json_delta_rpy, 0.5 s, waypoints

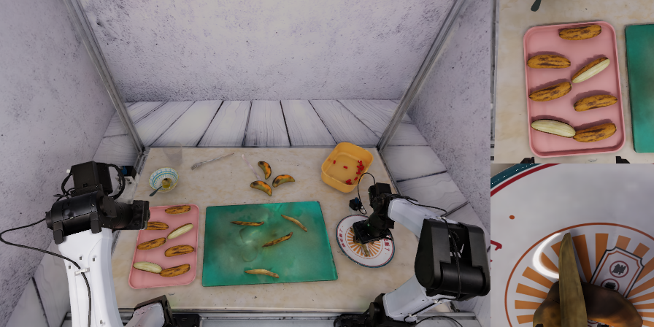R 267 -338 40, 7 2 -100, 26 -97 0, 28. L 206 348 305, 50 0 -87, 1 -100 0, 45. Camera -133 63 888, 66 1 -75, 0 -100 -1

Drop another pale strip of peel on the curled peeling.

{"right": {"position": {"x": 25.5, "y": 74.3, "z": 48.9}, "rotation": {"roll": 1.7, "pitch": -4.1, "yaw": 15.9}}, "left": {"position": {"x": -0.1, "y": -0.1, "z": -0.1}, "rotation": {"roll": 0.0, "pitch": 0.1, "yaw": 0.0}}}
